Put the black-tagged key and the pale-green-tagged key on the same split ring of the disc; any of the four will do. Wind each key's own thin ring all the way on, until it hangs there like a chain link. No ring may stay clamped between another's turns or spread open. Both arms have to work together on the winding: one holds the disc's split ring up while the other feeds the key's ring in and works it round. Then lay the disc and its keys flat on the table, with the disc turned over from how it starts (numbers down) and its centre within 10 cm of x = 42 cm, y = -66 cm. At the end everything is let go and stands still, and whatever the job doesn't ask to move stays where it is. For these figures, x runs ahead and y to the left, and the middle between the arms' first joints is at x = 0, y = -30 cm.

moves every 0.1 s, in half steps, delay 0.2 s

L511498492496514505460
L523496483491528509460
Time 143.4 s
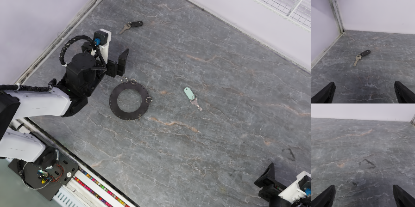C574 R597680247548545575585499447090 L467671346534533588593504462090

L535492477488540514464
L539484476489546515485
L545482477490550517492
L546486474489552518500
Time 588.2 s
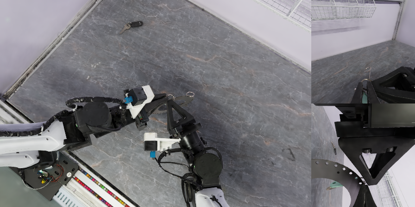C574 R511652293456489589516401496002 L508647295589511543543501410006

L486528495480500544500
L482544493477500549500
L479546491476500552500
L476538491477500549500
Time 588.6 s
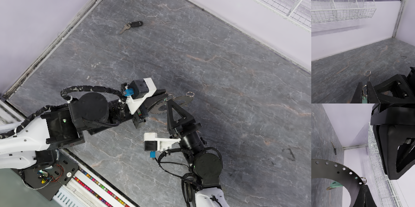C574 R511652293456489589516401496002 L507639295588519543543501410006

L480534493483500537500
L481538494487500527500
L484538495491500519500
L488528497494500512500
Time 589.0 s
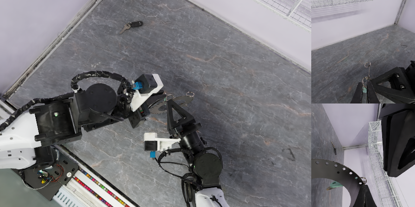C574 R511652293456489589516401496002 L506641294583540540543501410006

L493516500498500507500
L496510501
L497506502
L497504502
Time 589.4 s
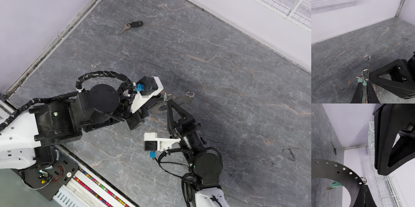C574 R511652293456489589516401496002 L504644293581545538542501409006

hold
hold
hold
hold
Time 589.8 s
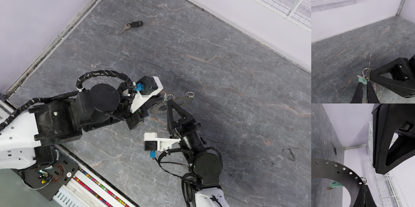C574 R511652293456490589516401496002 L504645293580546538543501410006

L503504500503496500500
L504508502508492501500
L506512501511490502500
L507518502514488502500
L508524504514486502500
L508526507515484504500
L507524510517484503500
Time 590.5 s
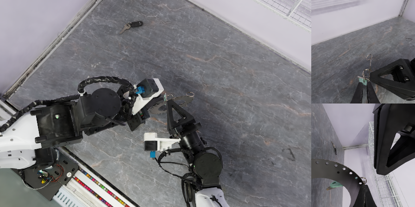C574 R511652293456490589516401496002 L504645293578545543546505411006

L507520510518484501500
L504516509516488501500
L503510508511492502500
L502506506507494500500
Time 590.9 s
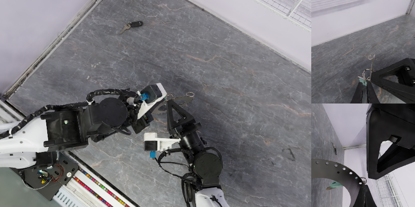C574 R511652293456490589516401496002 L505648294575543550551511414006

L502508503506496501500
L501510502
L502512499
L502512499
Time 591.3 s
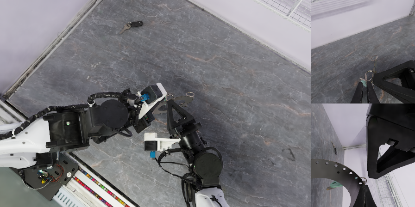C574 R511652293456490589516401496002 L505647295574541553553512416006

L502510499
L500504500
hold
hold
